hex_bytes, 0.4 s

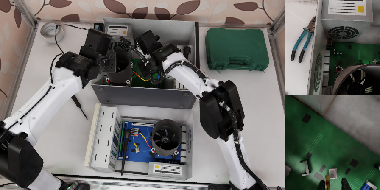R -2 805 479, -22 90 37, 87 1 50, 19. L -148 667 437, 2 78 63, 100 0 -4, 9. Camera 857, -2 91 41, 100 2 0

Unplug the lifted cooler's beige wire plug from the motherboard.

A308184668128C4808C83800800800800800800FFF
